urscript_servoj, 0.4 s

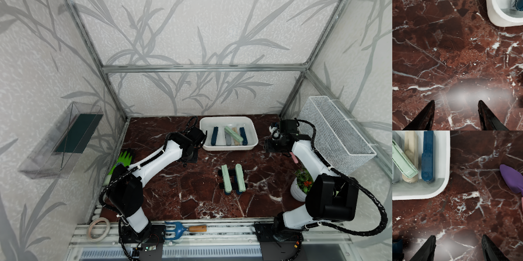R joints -6 87 68 -41 -3 -5, 372 -334 148, 48 1 -88, 1 -100 -1, 53. L joints -39 96 82 -60 -13 -33, 309 107 151, 34 2 -94, -7 -100 -5, 53. Camera -121 61 882, 64 0 -77, -1 -100 -1
servoj([-0.1003, 1.5249, 1.1835, -0.7238, -0.0467, -0.0881]) # right
rq_move(112) # right
servoj([-0.6733, 1.6785, 1.4357, -1.0500, -0.2280, -0.5692]) # left
rq_move(112) # left

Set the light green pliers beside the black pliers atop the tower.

rq_move(109) # right
servoj([-0.4629, 1.5635, 1.3524, -0.9713, -0.1237, -0.3042]) # left
rq_move(109) # left
